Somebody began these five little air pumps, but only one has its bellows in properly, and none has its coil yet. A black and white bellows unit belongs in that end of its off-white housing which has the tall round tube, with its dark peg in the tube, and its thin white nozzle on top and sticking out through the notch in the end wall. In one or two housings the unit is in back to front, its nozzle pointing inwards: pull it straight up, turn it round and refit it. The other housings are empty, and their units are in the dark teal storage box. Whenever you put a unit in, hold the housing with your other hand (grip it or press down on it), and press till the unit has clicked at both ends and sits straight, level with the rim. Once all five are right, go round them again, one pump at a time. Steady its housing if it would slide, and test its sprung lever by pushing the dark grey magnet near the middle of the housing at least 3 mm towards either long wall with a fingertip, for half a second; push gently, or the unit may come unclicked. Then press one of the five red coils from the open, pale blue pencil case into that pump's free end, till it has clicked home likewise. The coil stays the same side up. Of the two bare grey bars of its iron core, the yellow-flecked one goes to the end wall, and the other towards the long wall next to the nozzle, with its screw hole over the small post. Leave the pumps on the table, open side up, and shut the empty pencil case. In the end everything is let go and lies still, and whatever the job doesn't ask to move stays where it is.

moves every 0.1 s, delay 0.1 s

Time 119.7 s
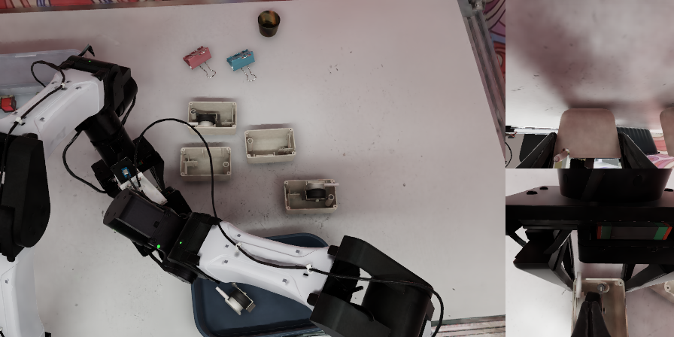C568 R464704315461576553580500559000 L462709321534581452581500558056

R525547485491499488500 L500502501
R533558480488499484500 L500502501
R541569475485499480500 L500502501
R548579470482498476500 L500502501
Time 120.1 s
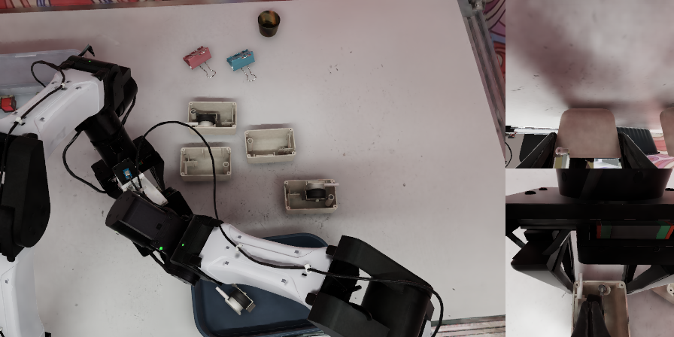C568 R463704316460574554581500559000 L462709321534581452581500558056

R556589465480498472500 L500502501
R561598461477498469500 L500502501
R567606458475498466500 L500502501
R568608456474497466500 L500502501
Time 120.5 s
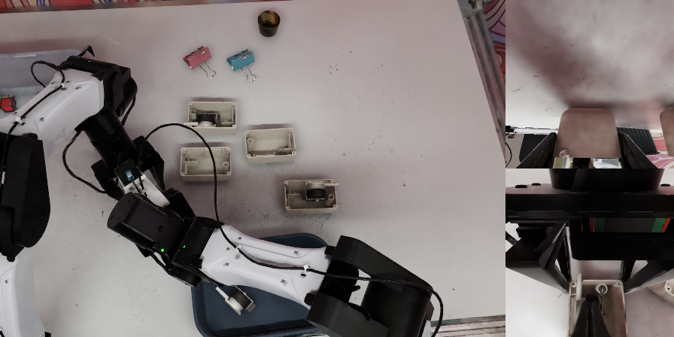C568 R464705316461574555581499558000 L462709321534581452581500558056

R569608454473497465500
R567603455474497466500
R567602455474497467500
R567602455474497467500
R567602455474497467500
R567602455474498467500
R567602455474498467500
R567602455474497467500
R567602455474497467500
R563596458475497468500
R559590460477498470500
R550575466480498475500
R541562471483498479500
R532549476486498483500
R521533482490498488500
R514516486492498492500
R507499490495498495500
R506487491495498497500
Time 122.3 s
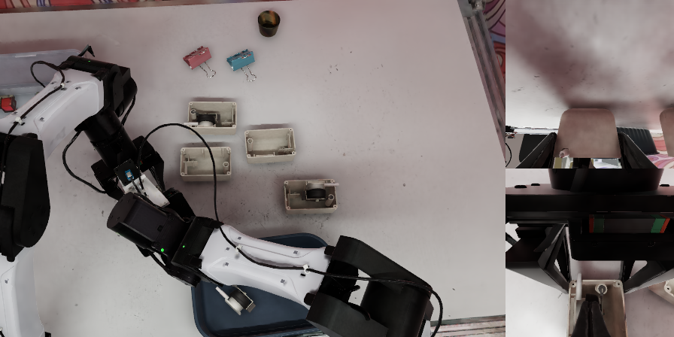C568 R464705316461574555581499558000 L462709321534581452581500558056

R504475491496498499500
R507470486497498500500 L500502502502500502523
R509465482497497502500 L499502504503500503523
R518466468495496503540 L499501506510500508515
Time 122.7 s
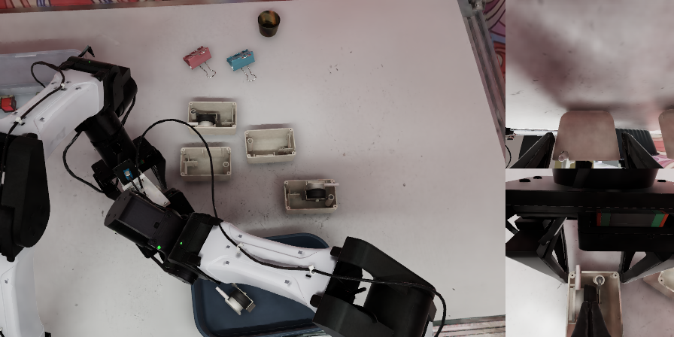C568 R466703314464577552580497559000 L462710322534582454581499558070

R527472456493494503540 L499497505516499512500
R543483442490493501528 L502492501527498519500
R550489435489492501500 L506484502538496524500
R556495434488492501500 L509483500542496525500
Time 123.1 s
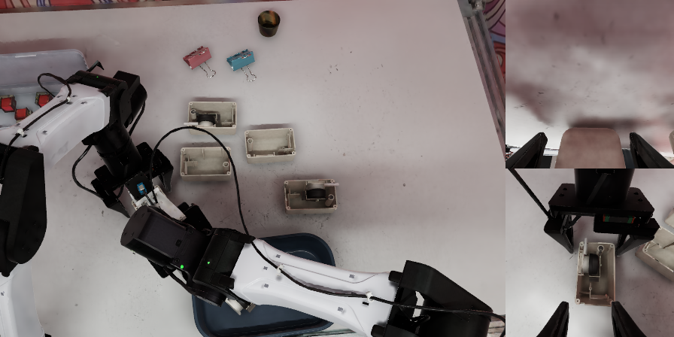C568 R475694302460579547577501564041 L462713320521592466582502557077

R557499436488492501500 L509486501541495523500
R555505442488493500500 L505493500530495518500
R553510447489493499500 L502496498520495512500
R542512460491495499500 L499494503512495507500
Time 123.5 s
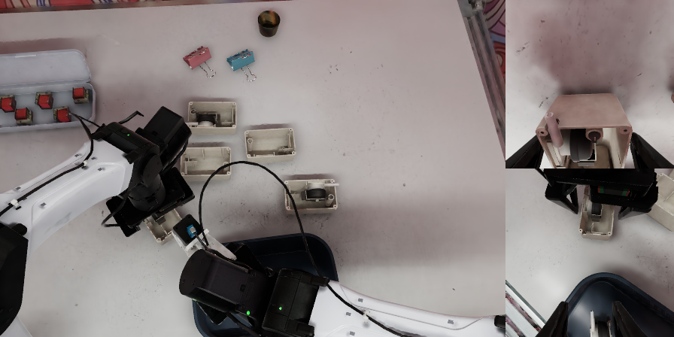C568 R492692285456582536571507570041 L467711314500600497584502555077

R534512470493496499500 L497492506508496504500
R520508482495498499500 L498489507506497502500
R512507487496499499500 L498489505505498501500
R507505491496499499500 L498489503504499501500
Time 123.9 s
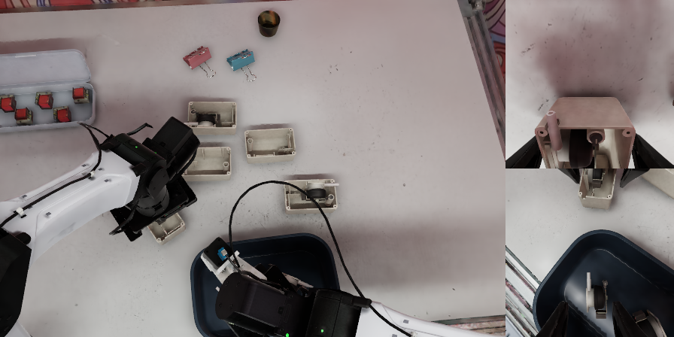C568 R501694278456584531569510572041 L467712315495600503582502558077

R507504492497500500500 L498489502503499500500
R507504493497500500500 L498491501
R507504494 L499494500
R505503495 L499498498
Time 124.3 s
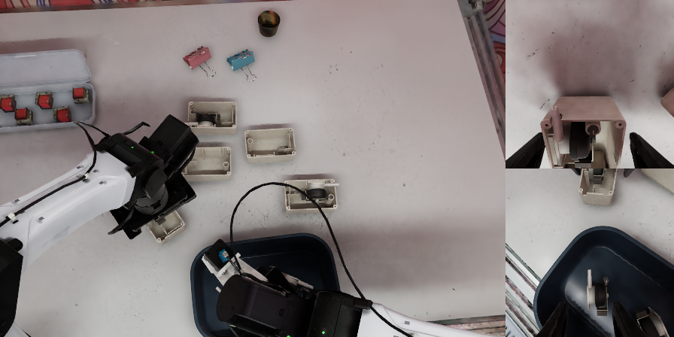C568 R502694277456584530569510572041 L466710316496600506581500558077

R503502496 L499499498
R502501498
hold
hold
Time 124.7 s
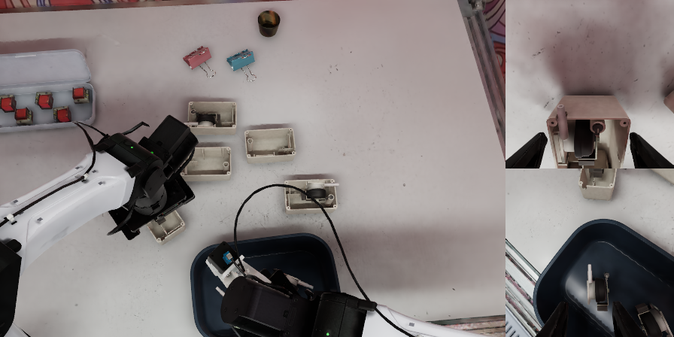C568 R503695276456585529569512571041 L466710315495600506581501559077

hold
L501499502
L501499502
L502499501
L502499501
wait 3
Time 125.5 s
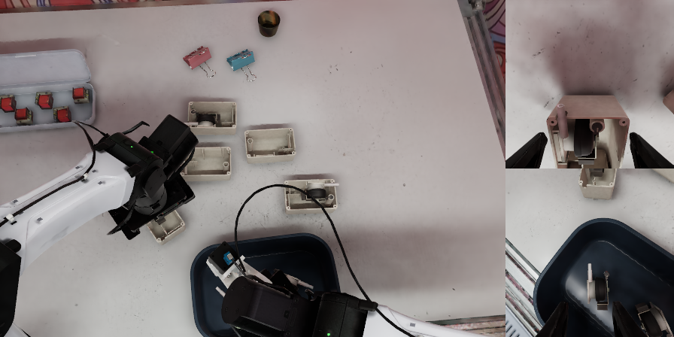C568 R503695275456585529569512571041 L466709315495600506581501559077

hold
hold
L500500500500500500471
L500500500500500500471
L500500500500500500484
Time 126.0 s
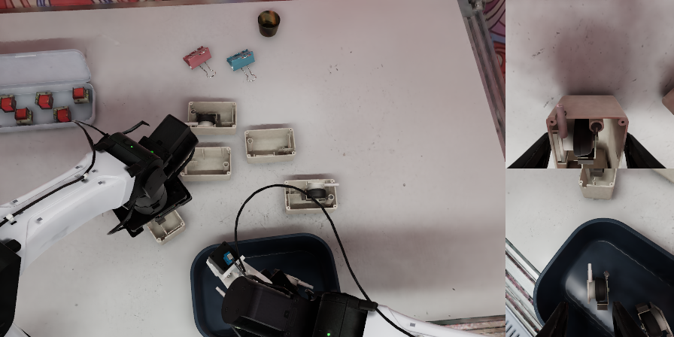C568 R503695275456585529569512571041 L466709315495600506581501559065

L500500500500500500493
L500500500500500500493
L500500500500500500493
L500497500
L500494500
L500490500
L501486501
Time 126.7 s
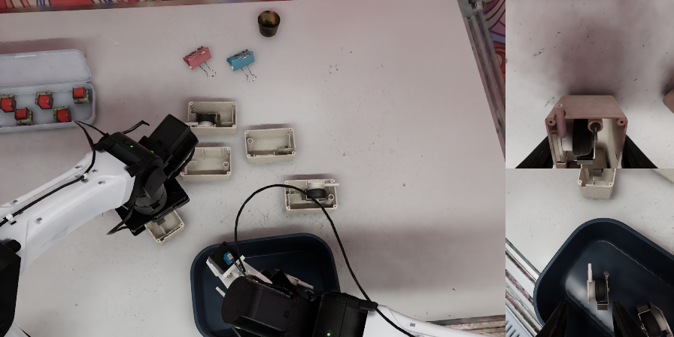C568 R503695275456585529569512571041 L466709315495600505581501559056

L501480501500502500490
L501475500500504500490
L500474498499516500504
L500475495498527500500
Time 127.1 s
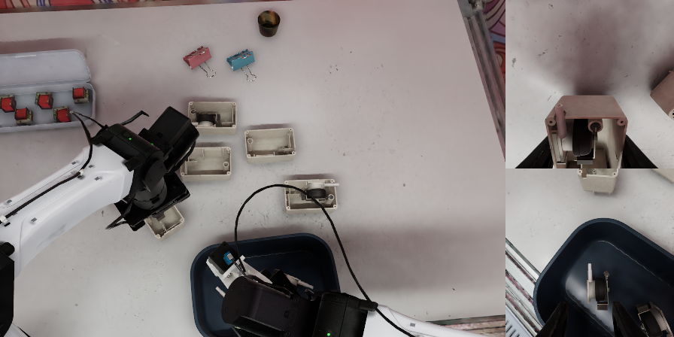C568 R503695275456585529569512571041 L466704316495600506582501557056

L501484493497544500490
L503492493497558499490
L504500493497568499504
L505504493497575498500
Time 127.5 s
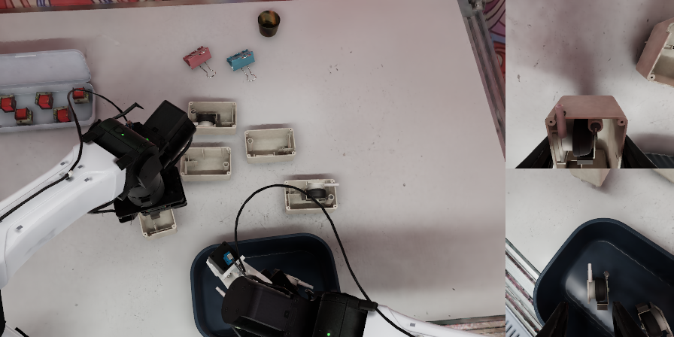C568 R503695275456585529569512571041 L467699315497600505598502521056

L505508491498578498490
L505510492499579497490
L505510493501579496504
L506509495502579495500
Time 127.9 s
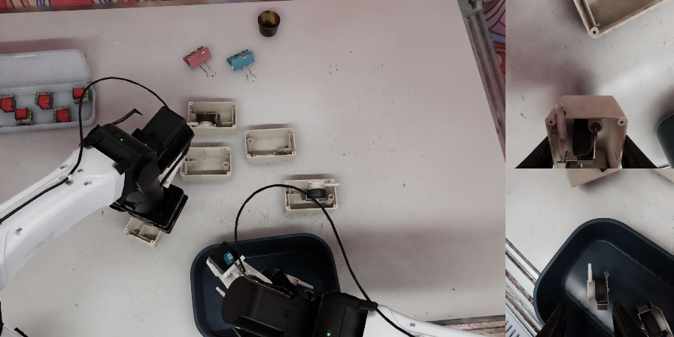C568 R503695275456585529569512571041 L467702312499600502587501451056

L507508496503574494490
L508508497503569494490
L509509498503555494504
L509510499503542495500
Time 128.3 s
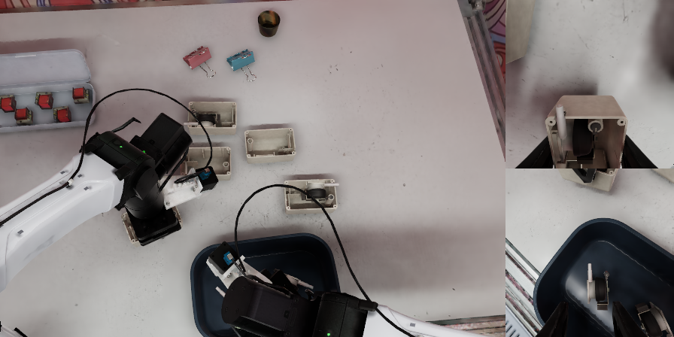C568 R503695275456585529569512571041 L469704310503600500536499407056

L508511499502526495490
L508512499501515496490
L506511498499508497504
L505510498499505497500
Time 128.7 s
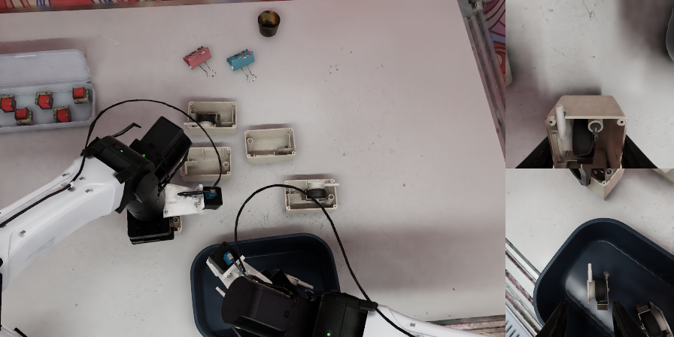C568 R503695275456585529569512571041 L469706310505600502512501401056

L504510497498503497490
L504509496498502498490
L504508496498502498504
L504508497498502498500
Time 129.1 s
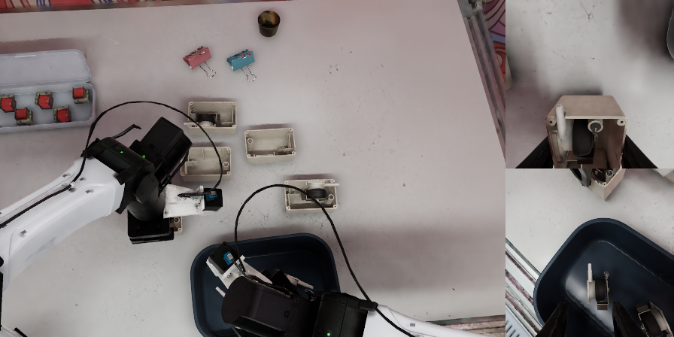C568 R503695275456585529569512571041 L469707311506600502510502400056

L503508497498501498490
L503507497498501498490
L502506497498501499504
L502503499
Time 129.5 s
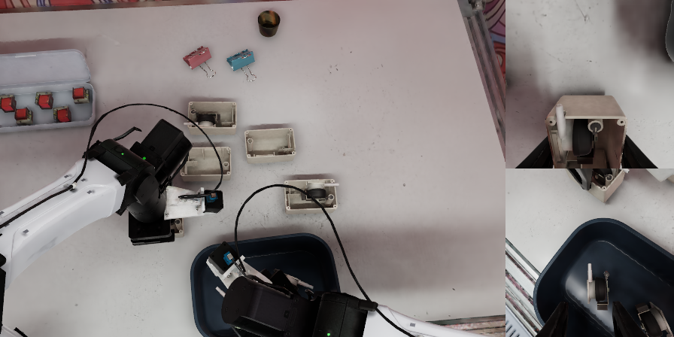C568 R503695275456585529569512571041 L470708310507600501509501400056

L501501500499500500490
hold
L500499500500500500504
hold
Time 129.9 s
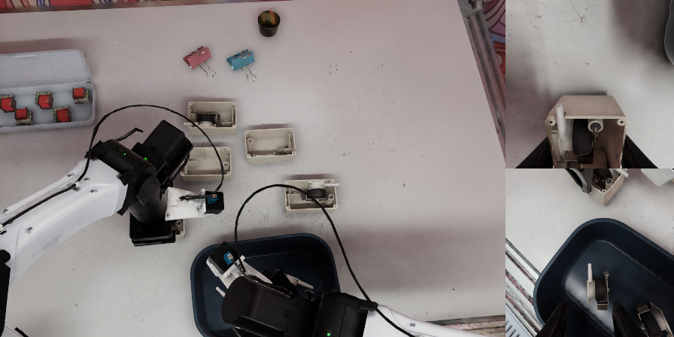C568 R503695275456585529569512571041 L470709310507600500508499400056

L500499500500500500490
L500498500500500500523
L500497501500500500523
L500495501500500500516
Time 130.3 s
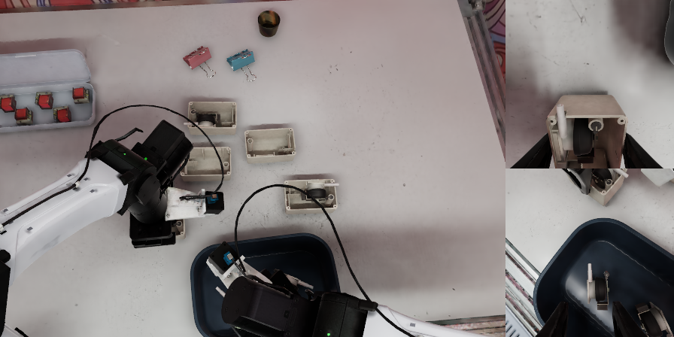C568 R503695275456585529569512571041 L470709310507600500508499400069

L501492501
L501485501
L500479500
L500472500
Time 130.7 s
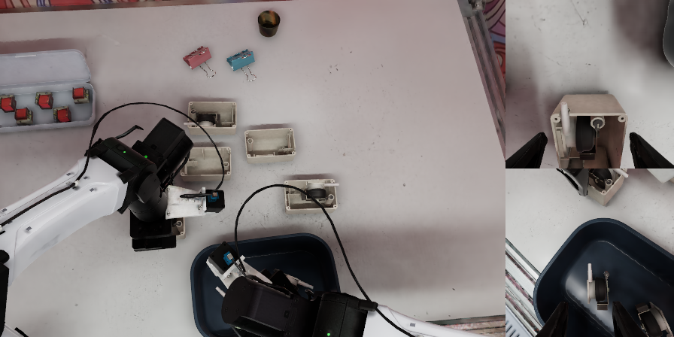C568 R503695275456585529569512571041 L471708310507600500508499400077

L499467499
L502469503
L505475507500501500500
L515484519500503500500
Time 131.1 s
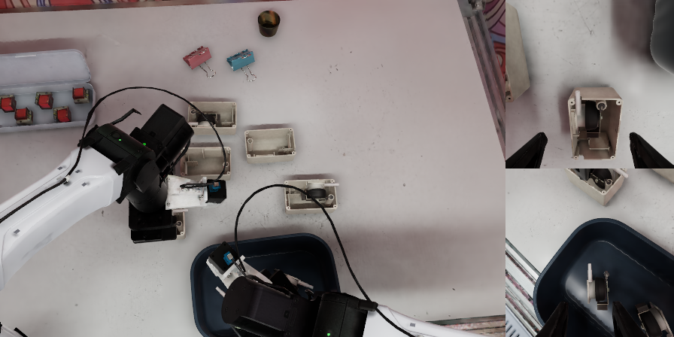C568 R503695275456585529569512571041 L472700312508600501508501400077

L523494530499504501500
L532502542497505502500
L536505547497505502500
L533503543498505502500
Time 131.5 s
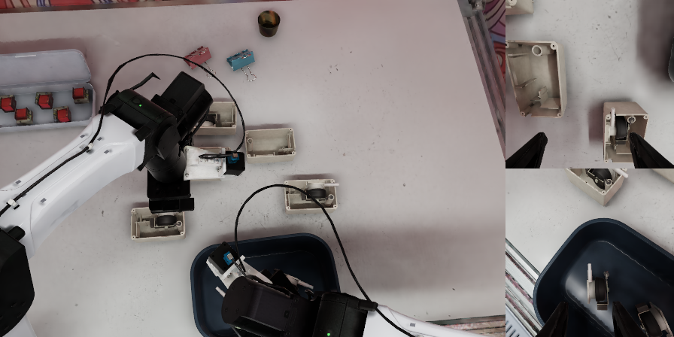C568 R503695275456585529569512571041 L481697325509600502505502400077

L528501535498505502500
L517501520497504502500
L510502511496503503500
L502504500495502503500
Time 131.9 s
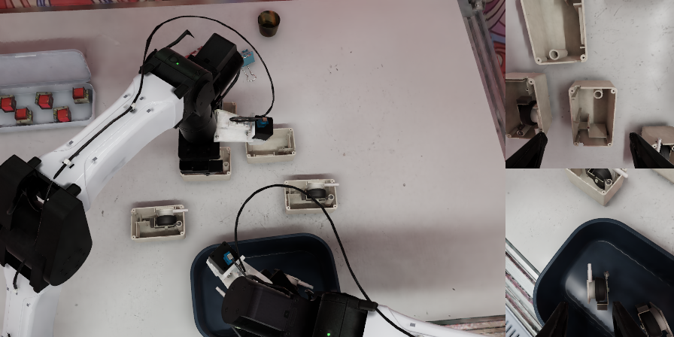C568 R503695275456585529569512571041 L490697339510599504501504400077

L499504496496501503500
L497504494496500502500
L498503495497500502500
L499503496
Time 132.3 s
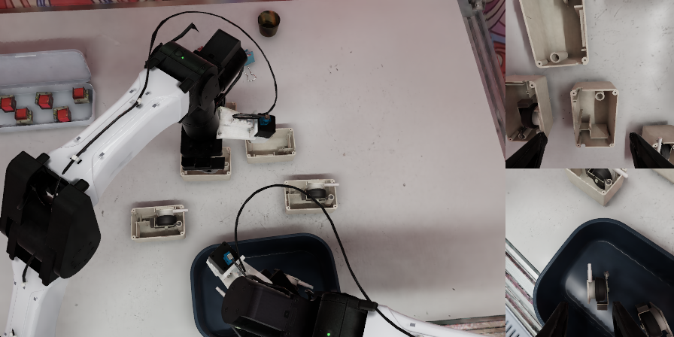C568 R503695275456585529569512571041 L491697340509600501500501400077

L499503497
L500503498
L500503499
hold
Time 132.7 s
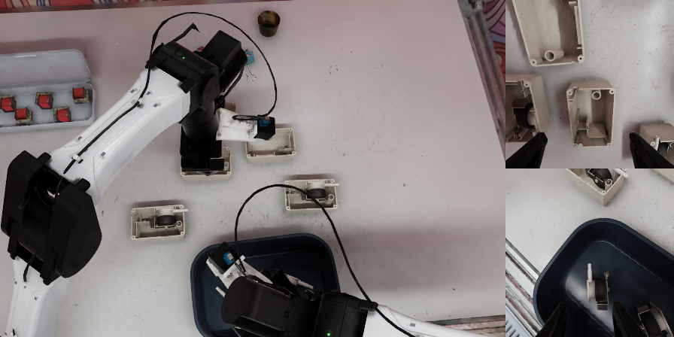C568 R503695275456585529569512571041 L491697339508600500500500400077

hold
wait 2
R498502501500499501500 L501502502501499499500
R496505501500498502500 L502505502
R496513501501497502500 L502511502502498499500
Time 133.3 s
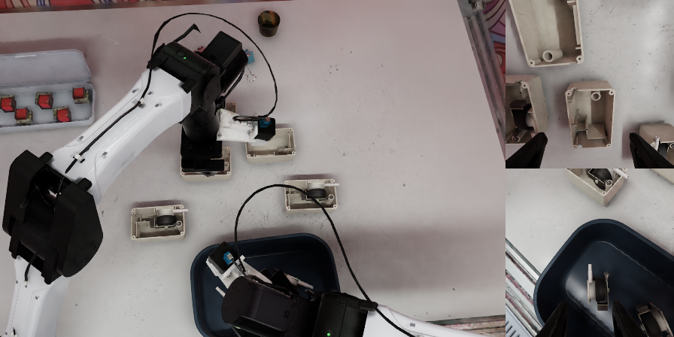C568 R503695275456585529569512571041 L491698339508600499500499400077

R497520500500495502500 L501517501502498499500
R498526501500495501500 L499523499501497499500
R498529501499496501500 L499523501502497499500
R497527499499496500500 L500519502502497499500
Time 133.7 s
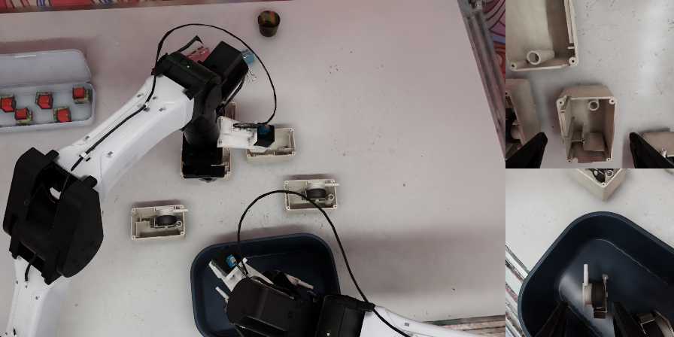C568 R504701276454584529567511573041 L490704338507600498501498400077

R496523498499496500500 L501515503503498498500
R496516498499497500500 L500511502502498499500
R497513497498498500500 L498510500
R498509497498498500500 L499505500
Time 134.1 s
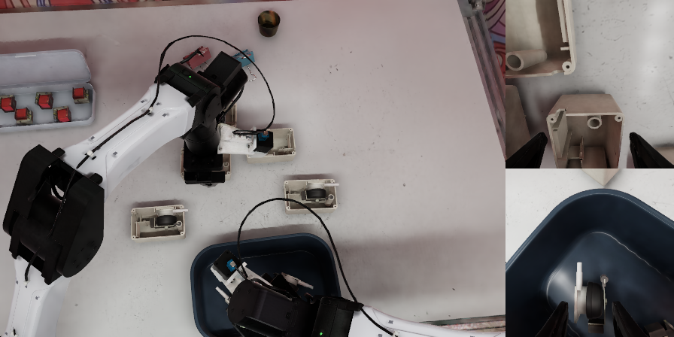C568 R504708276455585529567510574041 L490709338507600499502499400077

R499507497498498500500 L498504500
R500506496498498499500
R500506496497498499500
R500506496497498499500
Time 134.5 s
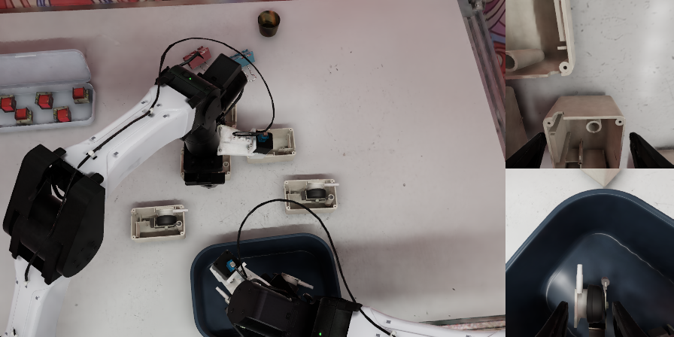C568 R504709276454584529566511574041 L490709338507600499502499400077

R500506496497498499500 L498501499
R501505496498498499500
R502505496498498498500 L499498501
R502504497 L500496502
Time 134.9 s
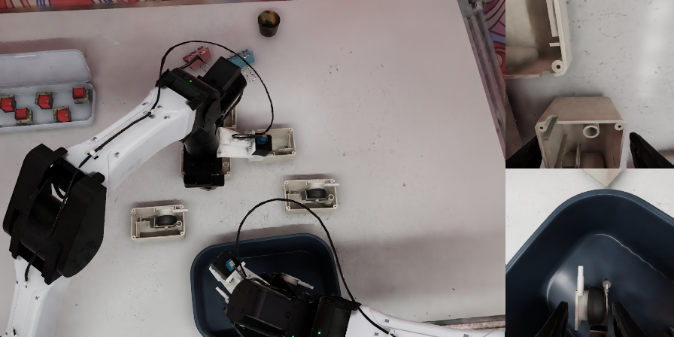C568 R503709276454584528566512574041 L490711337507600498503498400077

R503504497 L500495502
R503503498 L500495501
R503502499 L500495501
R503501499 L500495501
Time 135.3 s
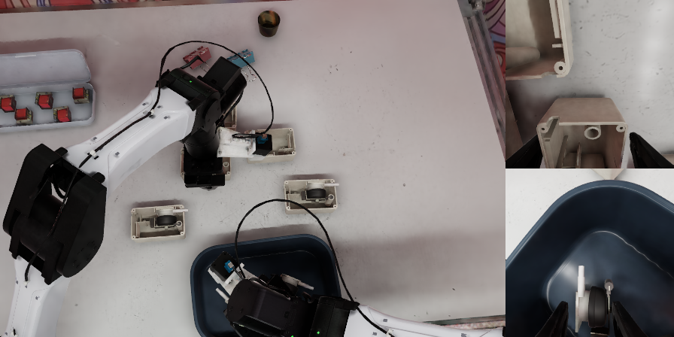C568 R503709276453584526565512575041 L490711337507600499503498400077

R503502499 L500496501
R502501500 L500497501
L500498501
hold
